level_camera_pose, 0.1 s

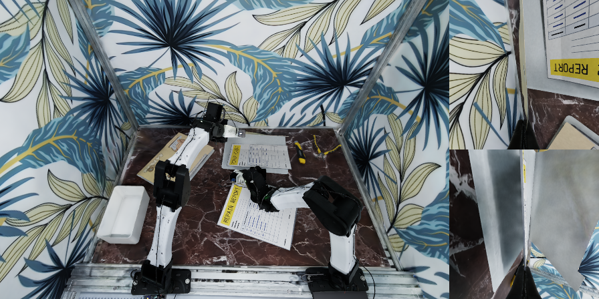R 140 811 531, 12 36 92, -4 -93 37, 1. L 2 732 682, 37 71 59, -14 68 -72, 2. Camera 896, -1 79 62, 100 1 0
R535703383512536592496407537001 L500683420537571559486568428002

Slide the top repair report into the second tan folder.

R533710389505555583503417555000 L500683420537571559486567428000
